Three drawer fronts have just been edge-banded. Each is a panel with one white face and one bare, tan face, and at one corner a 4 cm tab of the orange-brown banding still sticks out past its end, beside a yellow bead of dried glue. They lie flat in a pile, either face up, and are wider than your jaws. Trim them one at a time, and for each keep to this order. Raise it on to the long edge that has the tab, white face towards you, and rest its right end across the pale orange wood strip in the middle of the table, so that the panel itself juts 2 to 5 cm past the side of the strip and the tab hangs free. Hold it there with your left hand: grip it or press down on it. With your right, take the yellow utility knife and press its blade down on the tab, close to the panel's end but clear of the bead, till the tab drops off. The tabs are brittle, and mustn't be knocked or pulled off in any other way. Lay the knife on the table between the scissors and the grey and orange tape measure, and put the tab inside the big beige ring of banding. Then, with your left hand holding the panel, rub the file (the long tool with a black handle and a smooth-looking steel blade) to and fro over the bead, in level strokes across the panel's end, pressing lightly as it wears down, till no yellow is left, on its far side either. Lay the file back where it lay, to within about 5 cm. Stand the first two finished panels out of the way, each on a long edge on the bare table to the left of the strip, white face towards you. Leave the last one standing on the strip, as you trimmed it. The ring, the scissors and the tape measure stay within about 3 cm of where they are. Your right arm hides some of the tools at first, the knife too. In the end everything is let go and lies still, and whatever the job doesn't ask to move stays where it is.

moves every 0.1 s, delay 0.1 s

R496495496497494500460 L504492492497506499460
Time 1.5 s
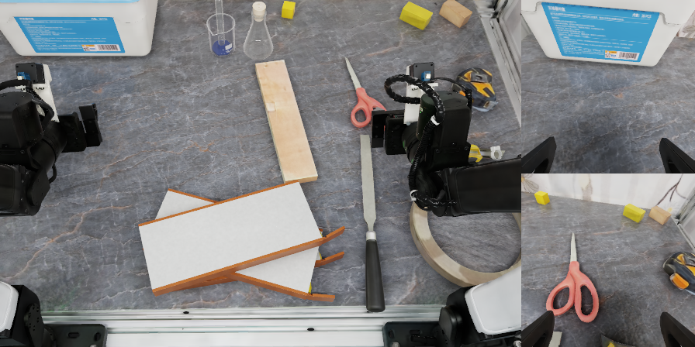C560 R567662377504545589599486503095 L419665376498544590600495505095

R492490493494487500460 L508484484494512499460
R483479486489476500460 L516469469490524498460
R478472483486467500460 L524460458486533497460
R471474478482460500460 L533469446481541496460
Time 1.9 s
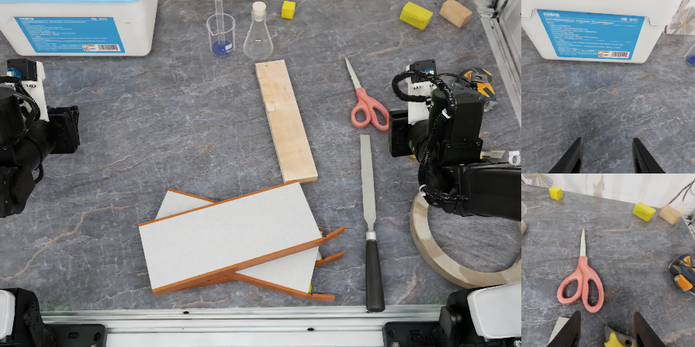C560 R565658374493549587598487515037 L420657371508548588600494494036

R465485470478456500473 L541484435476546495473
R461500460473453500491 L547507422471549493491
R459506454472452501500 L550516413469549492500
R459508451473452502500 L550514409472549490500
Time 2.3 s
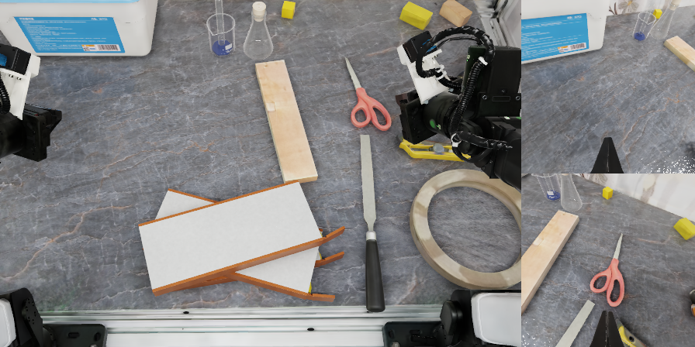C560 R559648370464562570585491552000 L426648358538561569591490459000

R460509449473453503500 L549507409475549489500
R462508447474453503500 L546504410476548488500
R462505446475454504500 L545500410477547488500
R463503445476454505500 L541498416480542488500
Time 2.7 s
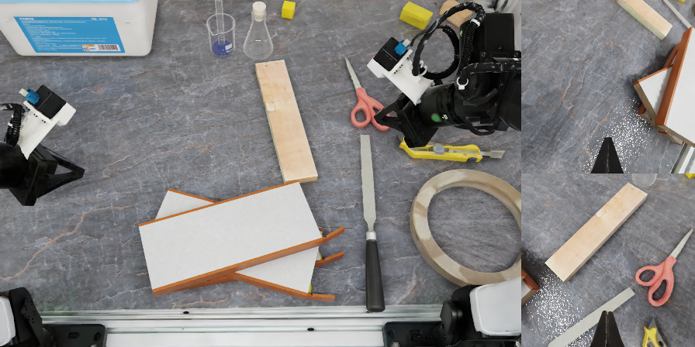C560 R550650361442575532555506583000 L438653336564572528564471429000

R462500443475454506500 L539496423482538489500
R464498443475455506500 L533502439486527490500
R467495443475456506500 L528510451488518491500
R469495444475458505500 L521513465491509493500
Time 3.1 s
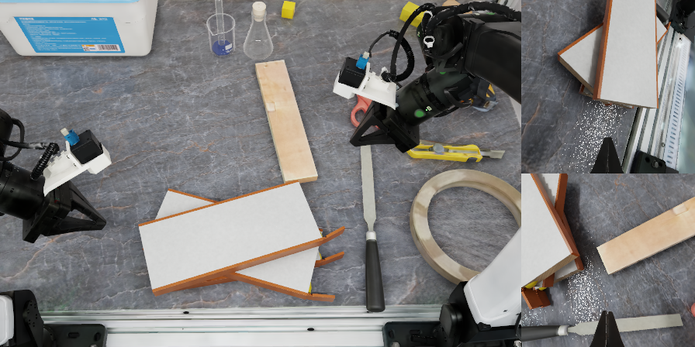C560 R541652352437578495520522595000 L448655319571570495535458416000

R471495445475460505500 L517511478494504494500
R475501450478469504500 L512503491498500495500
R479507455482477503500 L509498495498498495500
R487508465486487502500 L507494497498498495500
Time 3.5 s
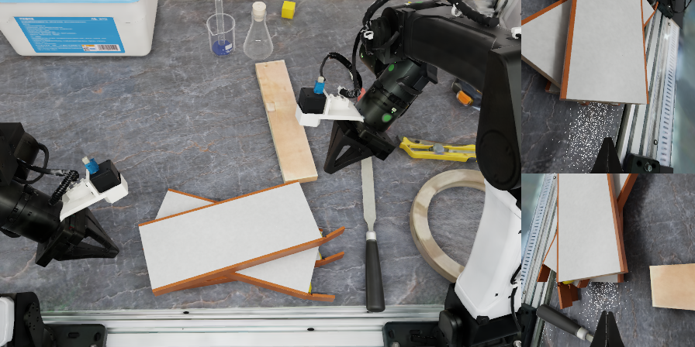C560 R530656340447571454478541589000 L452662311571569484527453416000

R491508474489493501500 L507493495497498495500
R496504480490498501500 L507493493496499495500
R497500486492499501500 L507493492496499495500
R497497488493500501500 L506494493496499496500
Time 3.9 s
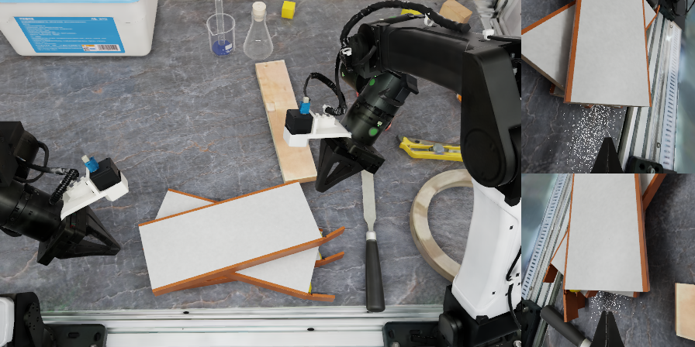C560 R528659335451569447470544585000 L453662311572568486527454415000

R497496489493500501500 L504495493496499497500
R498496488492500501500 L502497495497500498500
R498495488492500501500 L501498496
R498495488492500501500 L500500498
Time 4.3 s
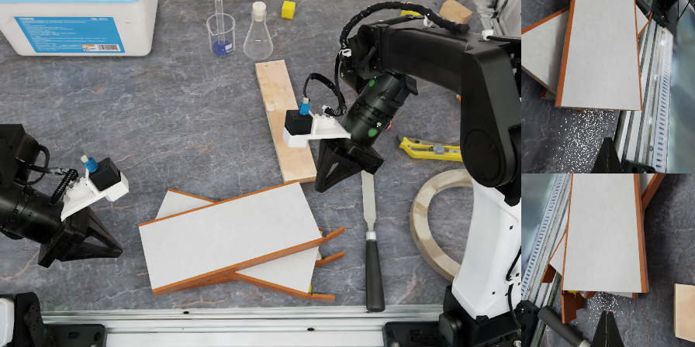C560 R528659335451569447470544585000 L454660310574565485526451417000

R499496489493500500500
R500497492495500500500
R501498495
R501499498
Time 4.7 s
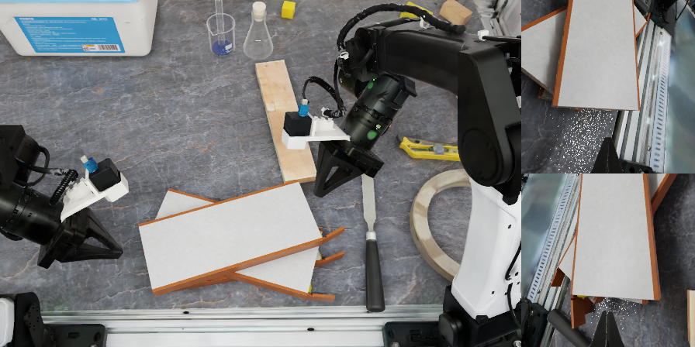C560 R527658332450565443470549582000 L454660310575565484526450418000

hold
hold
hold
hold
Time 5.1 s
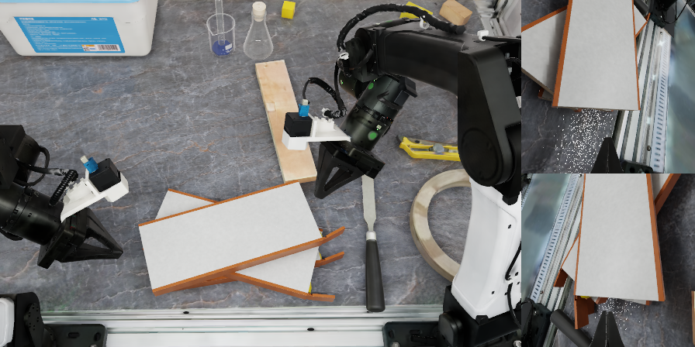C560 R527658332450565442470550581000 L454660310575565484526450417000

hold
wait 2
R500509500 L504508502
R500516499 L509516503
R499521498 L512520505
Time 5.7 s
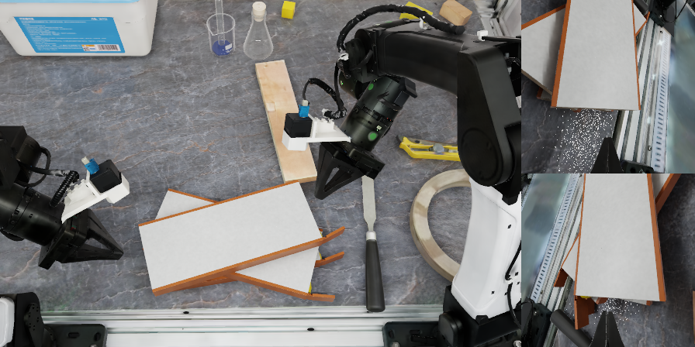C560 R527658331450565442470550581000 L454660309575564484525450417000

R498523501 L513520509
R494516503503501501500 L512512513503498499500
R492510503504501501500 L512506514503497499500
R488504502503501501500 L512500514503497499500
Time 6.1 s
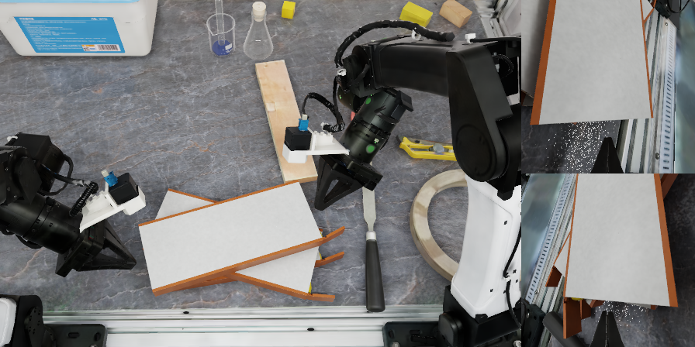C560 R528665330451564441470552580000 L458667308573565480523449417000

R486502501 L513499512502497499500
R483497501502502503500 L513494514503497496500
R482494501501503505500 L514490516505497492500
R479491501500504508500 L514486518507498490500
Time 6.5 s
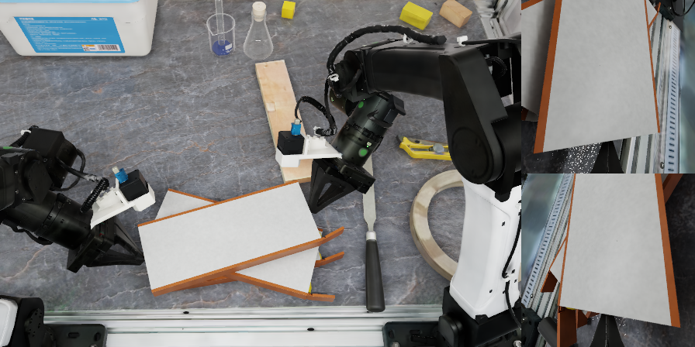C560 R526665329451564441470551580000 L461668310573566481524449417000

R474488500500504511500 L517482521510499487500
R474488500500504511500 L517482521510499487500
R475488501500503511500 L517482521510499487500
R475488501500503511500 L517483521510500487500
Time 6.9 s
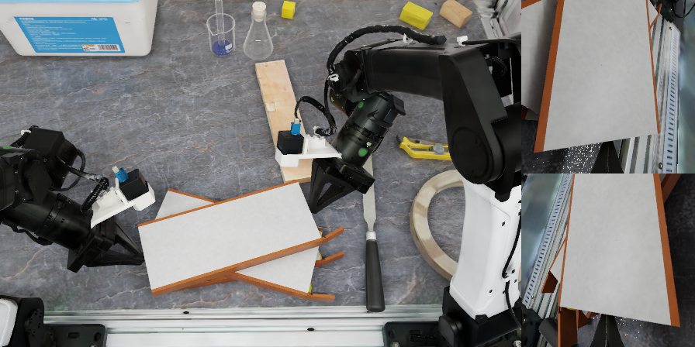C560 R526665329451564441470552580000 L461668310573566481525448418000

R475488501500503511500 L517483521511500487500
R475488501500503511500 L517483521511500487500
R475488501500503511500 L517483521510500487500
R475488501500503511500 L517483521511500487500
R475488501500503511500 L517482521511500487500
R473471500499504513500 L518466522511500485500
R471454500498505514500 L520449523511500482500
R471438501498505514500 L520432524511500482500
R471423500498505514500 L521421526512500482500
R472419504500506516500 L522420535516501482500
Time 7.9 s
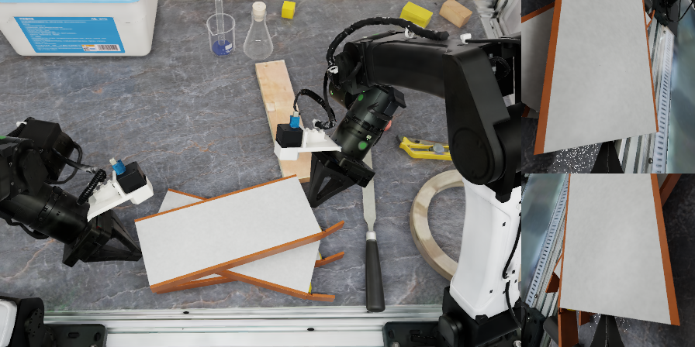C560 R525661331452565441470551581000 L461661310572566480526447419000

R472419507501507518500 L523423542519502482500
R471432515508508522500 L526435556528505484500
R470443521514508525500 L527446566535507486500
R469452525522506527500 L529457574544509488500
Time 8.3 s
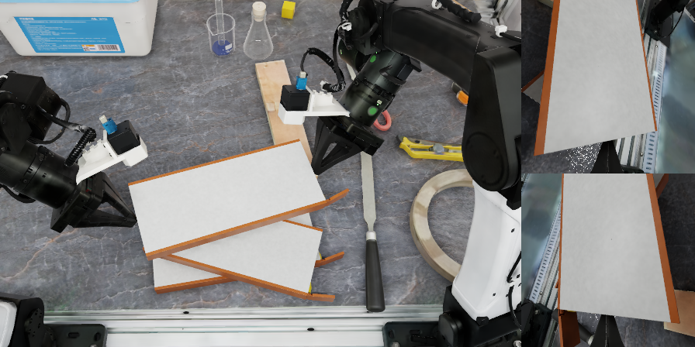C560 R526648338448569450472542586000 L461647318572568485525455415000

R466457533530505530500 L531461580551511489500
R465458538538503532500 L533459585559512489500
R465460538543501533500 L536454589563513489500
R464459538546499532500 L538448588566514489500
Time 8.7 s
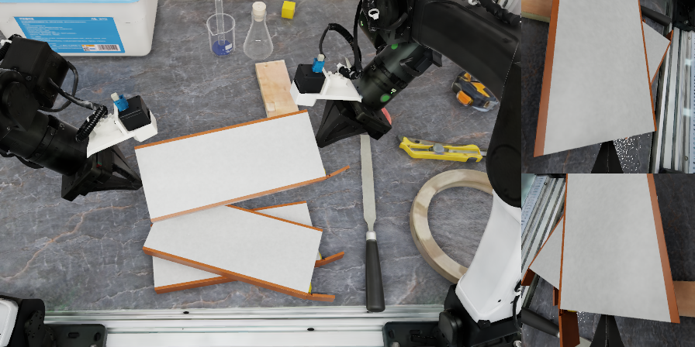C560 R527646348440575473475514596000 L461647332565576500521482404000

R463457539549497532500 L540444585568515489500
R462455540551495530500 L542442581569517488500
R461452540553493529500 L544442575568519488500
R460448539555492528500 L545441571567520488500
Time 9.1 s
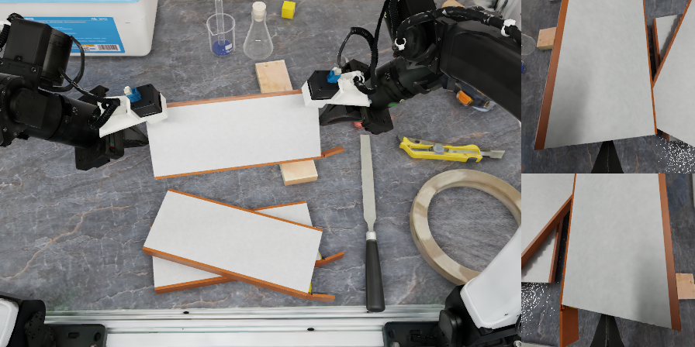C560 R529649358433574506480474594000 L462646350560575529515525404000

R459443540557491527500 L547438568567521488500
R458438540557489526500 L548436564566523488500
R457432541558488524500 L549435561565524488500
R456427540557487523500 L550434558562525488500
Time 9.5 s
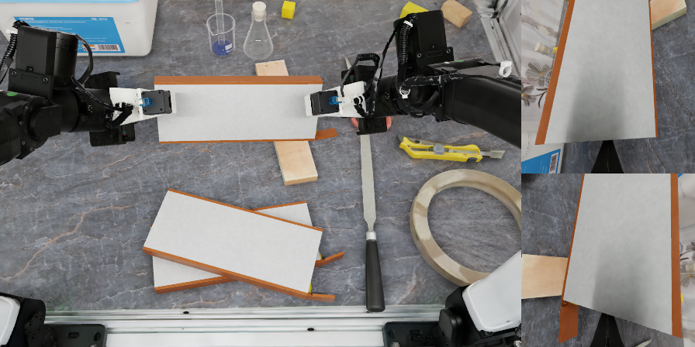C560 R530654367432566532485444582000 L462648364558565549507556418000

R454427539555486521500 L551435554559526488500
R453436531548485518500 L552441543552527487500
R453442523542484515500 L554445531545527487500
R454451507534483513500 L554448513538527485500
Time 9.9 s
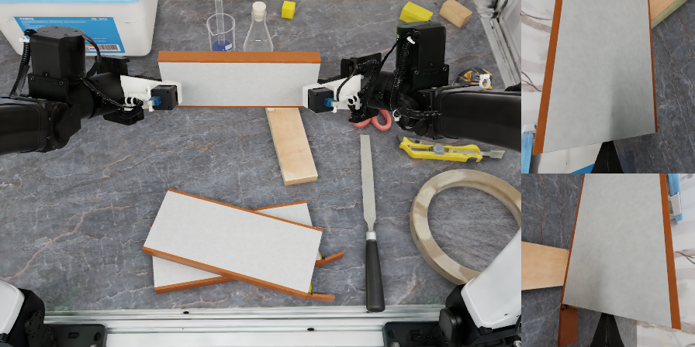C560 R530654383432547556491419557000 L462652384558547566500581442000

R455459496528483511500 L555450499533527484500
R456467486524482509500 L554452488530527484500
R456473481521482508500 L553460479527528484500
R455474481519481507500 L552464476524528484500
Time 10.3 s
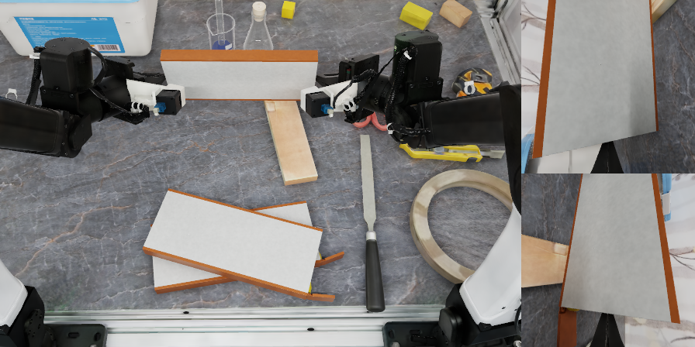C560 R530657385432540562493413549000 L462657389559538571500588452000

R455472482519482507500 L551465476522527484500
R459472485516484505500 L546467478519525484500
R464475486514487502500 L542470480517522483500
R467478487511488502500 L539472481514521485500
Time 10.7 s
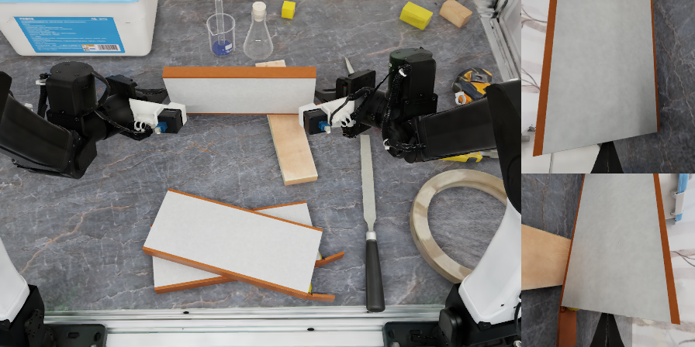C560 R530662383433542561490413549000 L462664387560536571502589454000

R470485487507489502500 L538475483511519487500
R471486486506489503500 L539471483510520489500
R471486486505489503500 L539470484510520489500
R471486486505489504500 L539470484510520490500
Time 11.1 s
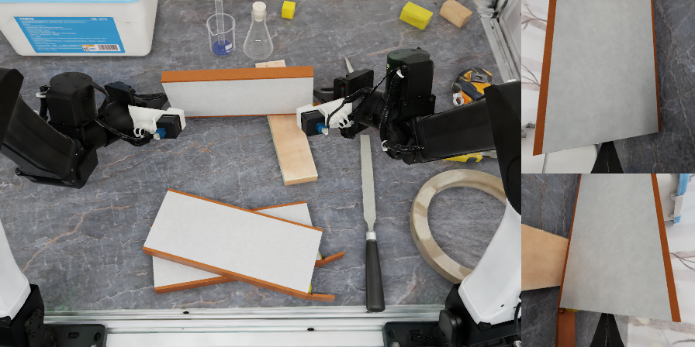C560 R529662383434542562488412546000 L462667386561532572506589455000

R471486486504489504500 L539470484510520490500
R471486486504489504500 L539470484510520490500
R471486486504489504500 L539470484510520490500
R471486486504489504500 L539470484510520491500
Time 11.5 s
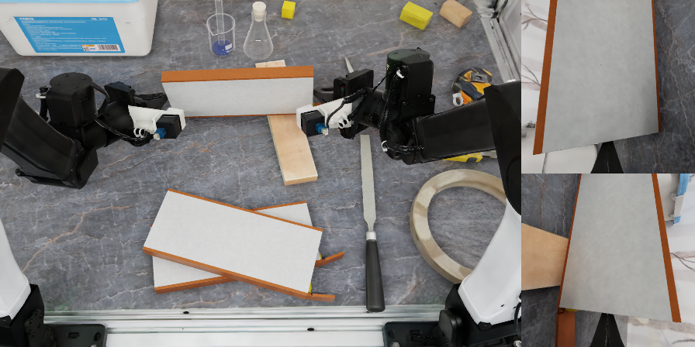C560 R529662383434542563488412546000 L462667386561532573507589456000

R471486486504489504500 L539470483510521491500
R471486486504489504500 L539470483509521491500
R467472487509486506500 L545455483515523490500
R462458487514484508500 L552441483521526488500
R466459487514484508500 L554440483520526488500
R469460488513484508500 L557440483520525488500
R473465488512485507500 L556446483518524489500
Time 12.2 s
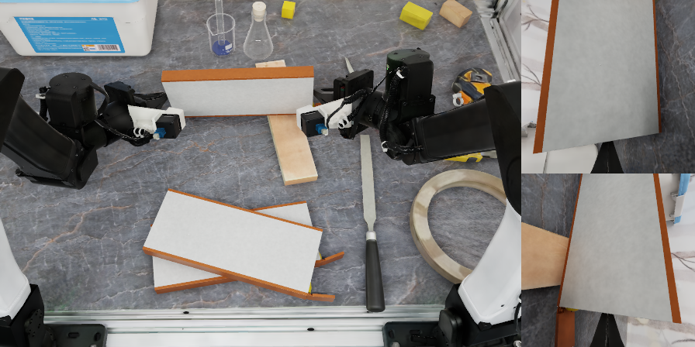C560 R530662383434542563487412545000 L462666386561531573507590456000

R476469489510486507500 L555451484516523489500
R476478486506487506500 L549462485512521490500
R476487484503488505500 L544472485509518491500
R474487484503487505500 L542472486509518491500
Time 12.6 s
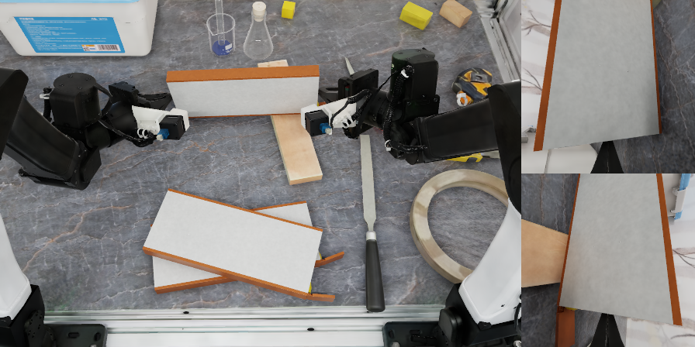C560 R532662384436542564487412545000 L464666386563530572507590456000

R474486484503487505500 L542471486509518491500
R474486484503487506500 L542471486509518491500
R474486484503487506500 L542471486509518492500
R474486484503487506500 L542471486509518492500
R474486484503487506500 L542471486509518492500
R473486484503487506500 L542471486509518492500
R473486484503487506500 L542471486509518492500
R466466483508484508500 L549449484515522490500
R459446483512480510500 L556427482521526488500
R459436483512480510500 L555417481520526488500
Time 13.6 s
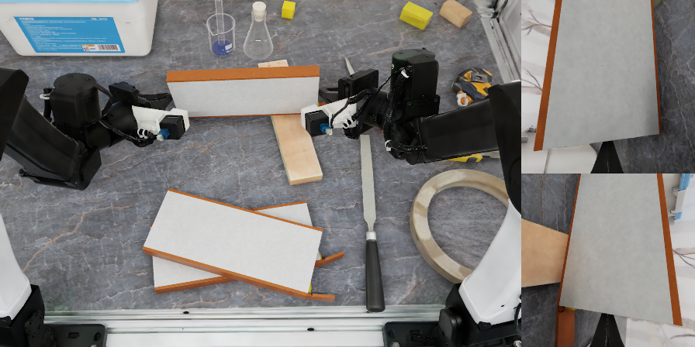C560 R532662383436543564487412545000 L464666386563530572507590456000

R459427484513480510500 L554405482521525488500
R461426487514480510500 L555403483522525488500
R462429489515480510500 L557409483522525488500
R464444489515480510500 L559429482519525488500
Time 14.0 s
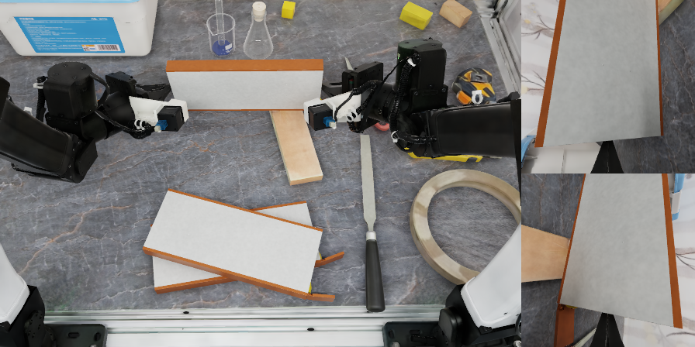C560 R533656382436544563486413547000 L465658386563528572507591458000

R464457488514480511500 L560446480517525489500
R463465490515480511500 L556459481516523490500
R462471491516481511500 L551468484516521490500
R461480490515481510500 L546478486514519490500
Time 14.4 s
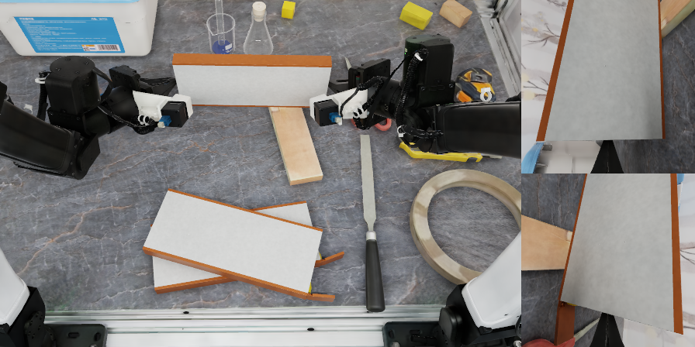C560 R536657383438546564486414549000 L467656386565527571507591459000

R462483491514482510500 L542483487513518491500
R464479493514483510500 L539480487512516491500
R466475496514484510500 L536478488511515492500
R466478492511485509500 L536480485509515492500
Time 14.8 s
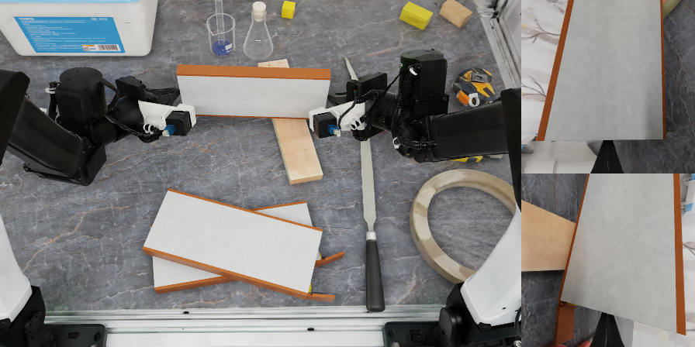C560 R536664382438547563486415550000 L468663386565528570507590457000

R467481489508485508500 L536483484507515493500
R467481488506485508500 L536482484506515493500
R467482488506485508500 L536481484506516493500
R467482488506485508500 L536481484506515493500
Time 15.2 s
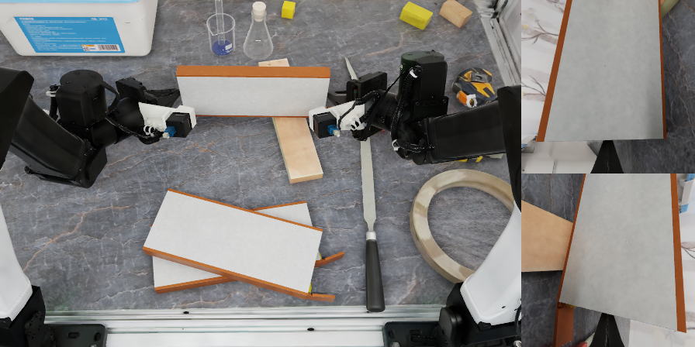C560 R536664383438545564486413547000 L468663386565527571507591459000

R467482488506485508500 L536481484506515493500
R467482487506485508500 L536481484506516493500
R467482487506485508500 L536480485506516493500
R467482487505485508500 L536480485506515493500
R467482487505485508500 L536480485506515493500
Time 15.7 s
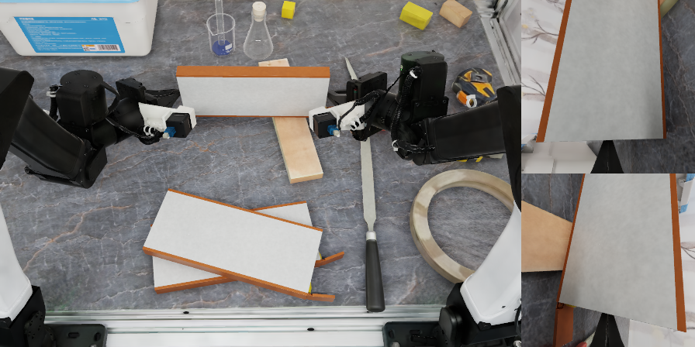C560 R536664383438545565486413547000 L468663386565527571507591458000

R467482487505485508500 L536480485506515493500
R469483489505486507500 L534487486506514493500
R471484490505487507500 L532494487505513494500
R477482494506490506500 L526494491505510494500
R483482498507493505500 L521491494505508495500
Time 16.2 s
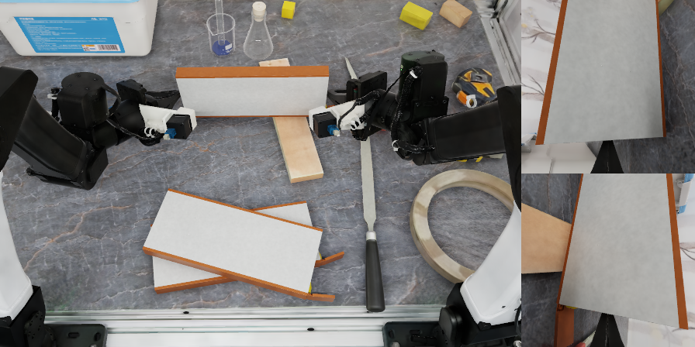C560 R536663383437544565486412546000 L468665386565528571507591458000

R495482504507497503500 L510484499506504495500
R506481509508501502500 L499482503506500496500
R515479509507501502500 L493475503503501496540
R524477509507501501500 L486469504501501497540
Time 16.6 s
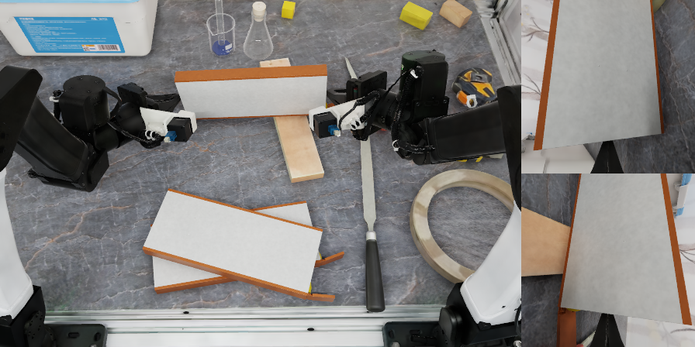C560 R536663383436543564486412546000 L468667386565528570507590457008

R537470507501506498540 L486459505490502498540
R545461507496510495540 L488451508480502500526
R555455500486516489531 L495449508469503502518
R564459492476521484507 L498457503458504503505
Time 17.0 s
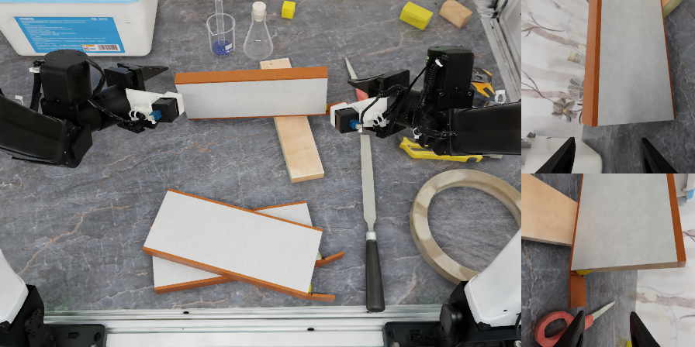C560 R547660383442550564487417554041 L464656388567536565506585447062

R574482475463525479500 L507477492450503504500
R578504459453527476500 L515492482445503505500
R578523448447525475500 L536504475444503505500
R577529444446522475500 L556513472445503505500
